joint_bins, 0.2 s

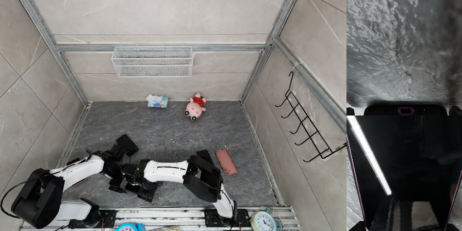R joints 72 117 83 -58 0 1, 116 46 24, -2 -3 -100, 94 -34 -1, 71. L joints -23 79 35 -44 23 -94, 156 168 18, -14 -36 -92, 94 -33 -1, 91. Camera -117 -57 888, 64 -1 -77, -1 -100 0

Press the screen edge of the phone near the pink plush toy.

128 128 128 128 128 128 192 128 128 128 128 128 128 254
